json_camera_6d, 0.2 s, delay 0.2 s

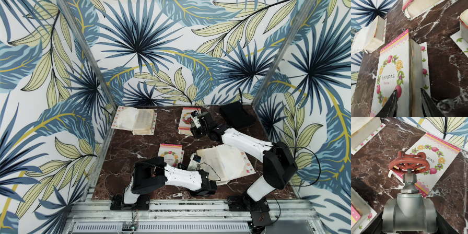R 125 72 879, -28 -1 96, 87 -43 25, 58. L 36 274 803, -29 -25 92, 80 47 38, 33. Camera 879, -3 -64 -77
{"right": {"position": [0.125, 0.072, 0.879], "rotation": [-0.413, -0.902, -0.129, 0.867, -0.432, 0.249], "gripper": 0.058}, "left": {"position": [0.036, 0.274, 0.803], "rotation": [0.531, -0.845, -0.067, 0.798, 0.472, 0.375], "gripper": 0.033}}

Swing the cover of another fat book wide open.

{"right": {"position": [0.125, 0.072, 0.879], "rotation": [-0.413, -0.902, -0.129, 0.867, -0.432, 0.249], "gripper": 0.017}, "left": {"position": [0.025, 0.278, 0.805], "rotation": [0.580, -0.814, -0.042, 0.747, 0.511, 0.425], "gripper": 0.032}}
